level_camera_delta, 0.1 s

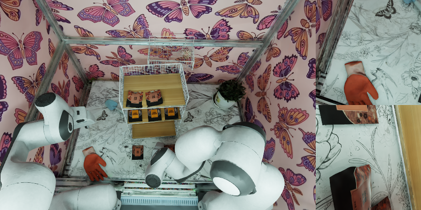R 14 1056 243, 10 82 56, 14 -57 81, 59. L -386 815 319, 0 100 0, 95 0 31, 78. Camera 1133, 1 87 49, 100 -1 0

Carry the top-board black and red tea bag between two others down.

R499423488507498499519 L500500500
